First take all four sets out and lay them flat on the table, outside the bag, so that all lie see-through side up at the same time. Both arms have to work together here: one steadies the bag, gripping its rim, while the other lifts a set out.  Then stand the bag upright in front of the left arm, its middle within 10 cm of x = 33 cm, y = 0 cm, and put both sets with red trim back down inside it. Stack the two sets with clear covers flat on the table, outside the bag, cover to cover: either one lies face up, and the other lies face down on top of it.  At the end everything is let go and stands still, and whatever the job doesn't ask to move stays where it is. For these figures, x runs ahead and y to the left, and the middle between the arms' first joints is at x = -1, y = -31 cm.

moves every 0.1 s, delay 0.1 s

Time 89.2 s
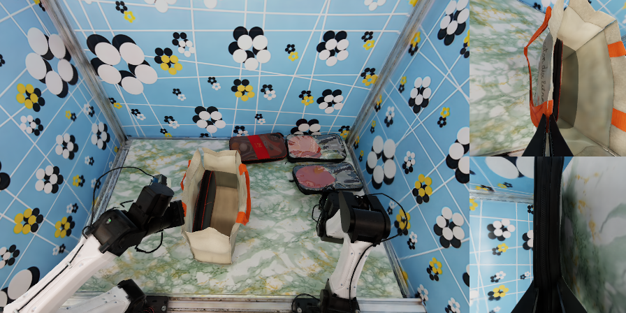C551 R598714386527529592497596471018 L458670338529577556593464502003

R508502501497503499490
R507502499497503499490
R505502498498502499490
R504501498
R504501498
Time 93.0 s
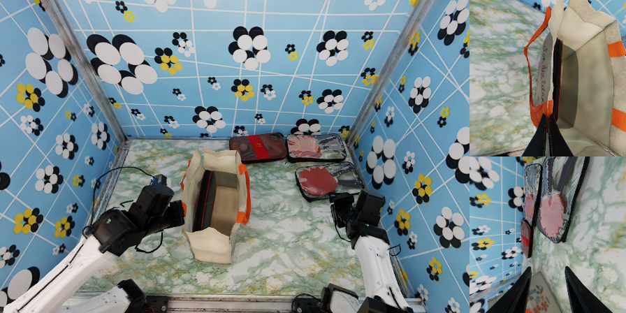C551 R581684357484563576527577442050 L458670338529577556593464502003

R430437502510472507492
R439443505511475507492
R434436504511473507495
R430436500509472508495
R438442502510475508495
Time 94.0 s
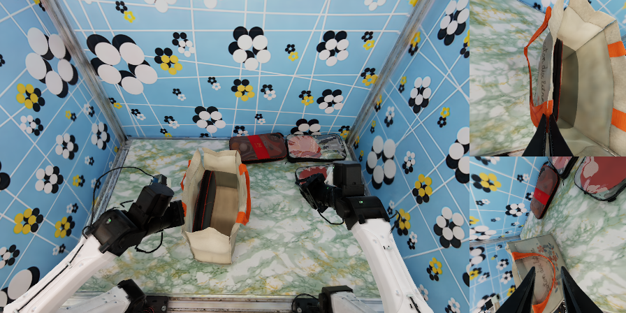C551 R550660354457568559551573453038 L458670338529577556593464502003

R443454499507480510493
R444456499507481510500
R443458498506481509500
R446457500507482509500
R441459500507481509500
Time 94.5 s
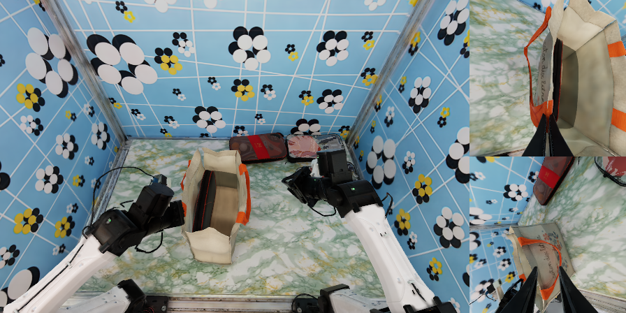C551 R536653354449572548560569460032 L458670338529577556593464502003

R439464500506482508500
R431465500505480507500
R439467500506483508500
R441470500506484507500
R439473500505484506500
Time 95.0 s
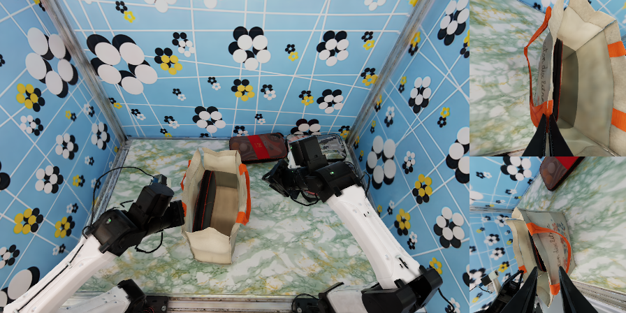C551 R522651354449577538570563467032 L458670338529577556593464502003

R430474501504482505500
R440475500504485508500
R441478498503485508500
R439478497502485507500
R438475498503485508500
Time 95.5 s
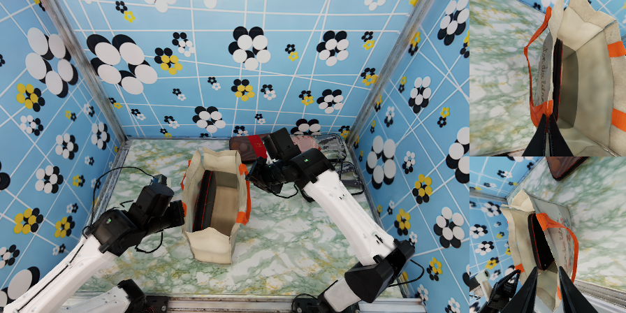C551 R508651356453583530580554475032 L458670338529577556593464502003

R435479497501485508500
R438482494500485507500
R435486494500485505500
R435493492499485504500
R443508490498488501505
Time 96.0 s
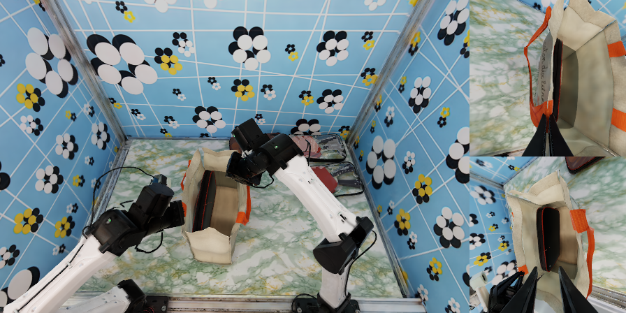C551 R492651359458588524588546486032 L458670338529577556593464502003

R450519489497491500505
R457521489498493500500
R456521491499494501506
R455519494500495503506
R454518495501496504500
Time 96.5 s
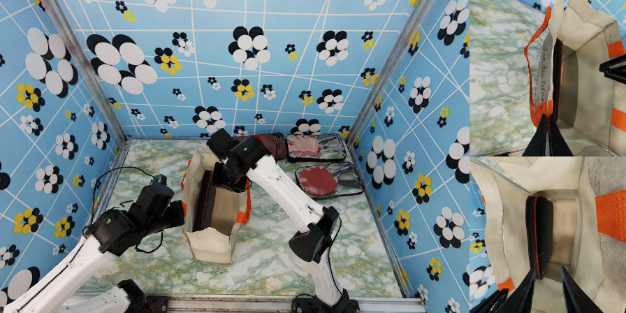C551 R486665358475595517596527489041 L458670338529577556593464502003

R457509495501497508500
R458505495501497509506
R458502495501498511506
R457504495500498511500
R457505493500498511500
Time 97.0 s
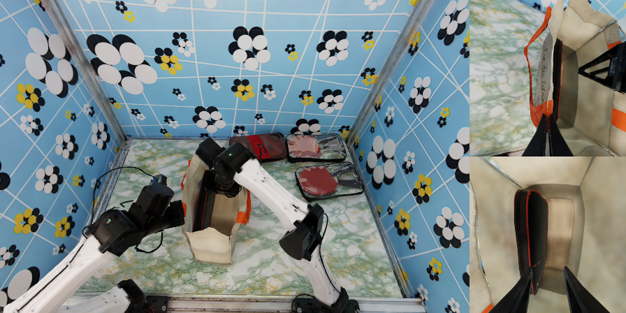C551 R484673358485597518598517490047 L458670338529577556593464502003

R457503493500498512500
R458500492500498512500
R458499493499498513500
R458500493499499513500
R459501492499499513500
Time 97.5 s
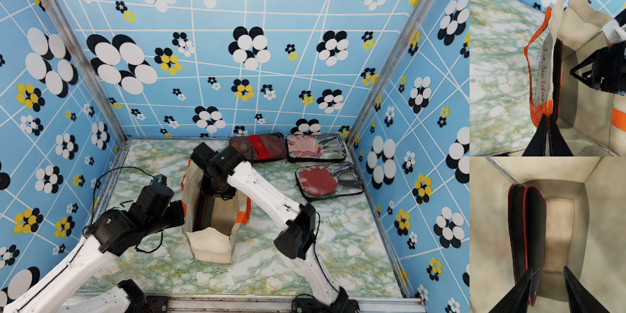C551 R482677359489598518599512491047 L458670338529577556593464502003

R460499491499499513500
R460496491499499514500
R461494491499499515500
R461493491499499516500
R461492491499499516500
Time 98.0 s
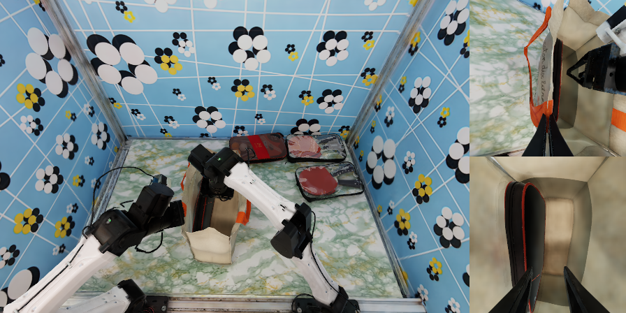C551 R482679359492598518599510491047 L458670338529577556593464502003

R462492490499499516500
R464493491499498515500
R470493495499499514500
R478494499498499511500
R486495501499499508500
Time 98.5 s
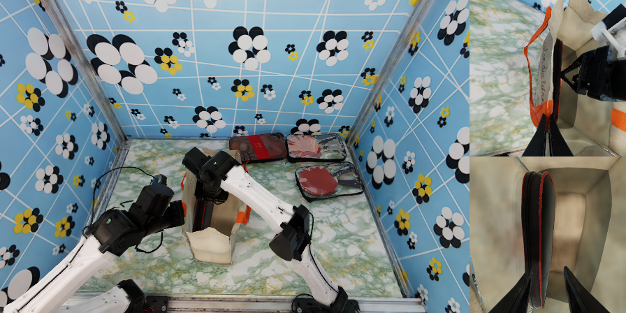C551 R474678356483597518598519491047 L458670338529577556593464502003

R492497501499499505500
R497501501
R501502501
R503503501
R503502501
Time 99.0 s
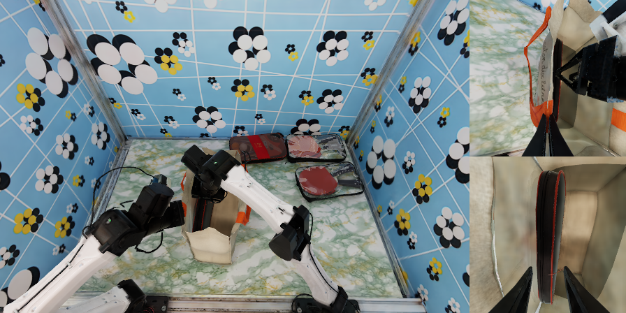C551 R472677356477596517597525492047 L458670338529577556593464502003

R502503500
R502502500
R502502500
R502502500
R502501500
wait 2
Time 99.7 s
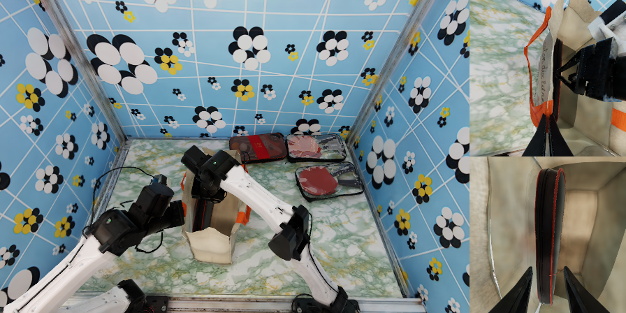C551 R472677356478596516597524492047 L458670338529577556593463502003

hold
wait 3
R497504501
R493510501501500498500
R494510501
R495508502
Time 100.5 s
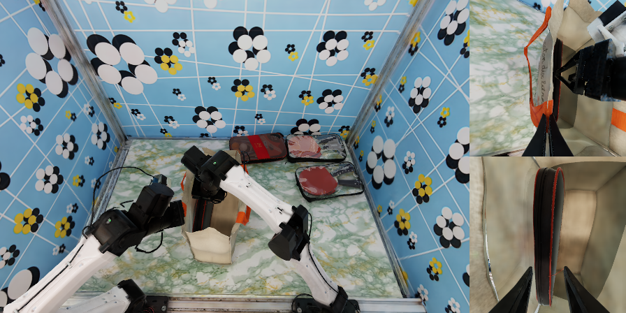C551 R472680357480597516597522492047 L458670338529577556593463502003

R497507500
R497508499501500500500
R497511499501500499500
R496506499
R499507498
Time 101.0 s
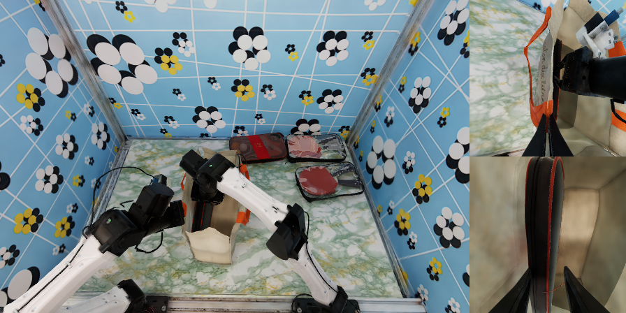C551 R470684357481597516597521492047 L458670338529577556593463502003

R501509498501500498500
R502511498500501497500
R503514498500501496500
R503515498499501496500
R504515498499501496500
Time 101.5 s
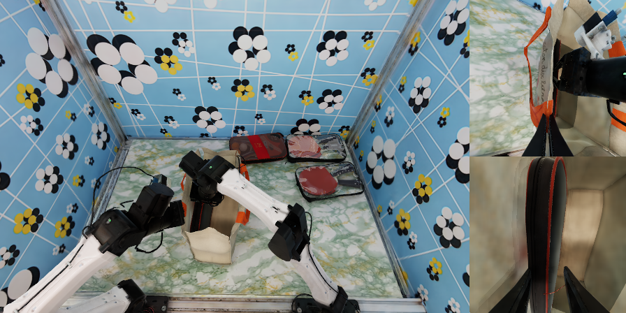C551 R469684357479596517597523493047 L458670338529577556593463502003

R505515498499501495500
R506515497499501495500
R506515497499501495500
R506514497499501495500
R506514497498501495500
